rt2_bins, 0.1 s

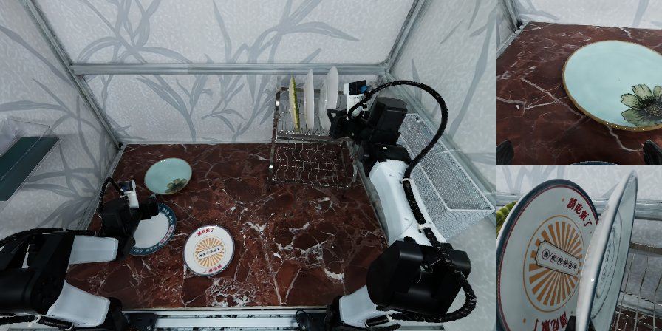R 499 -310 384, 92 34 -20, 33 -94 -5, 6. L 384 334 84, 90 14 -41, 15 -99 0, 94. Camera -49 -59 799, 64 0 -77, 0 -100 0

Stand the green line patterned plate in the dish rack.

0 128 128 127 128 127 128 255 128 128 128 128 128 128 0
